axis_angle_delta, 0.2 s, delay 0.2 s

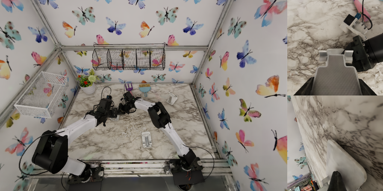R 414 142 19, -8 81 -59, 2 -59 -81, 0. L 370 160 128, 66 -10 -74, -16 -99 -1, 63. Camera -127 -23 875, 64 -6 -77, -9 -100 0

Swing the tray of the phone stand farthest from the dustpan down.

right position: 0.1 -1.3 -2.7; rotation: -0.85 0.26 -0.46 5.6
left position: -2.5 0.6 -1.8; rotation: 0.20 0.98 -0.03 23.4; gripper: 4.7
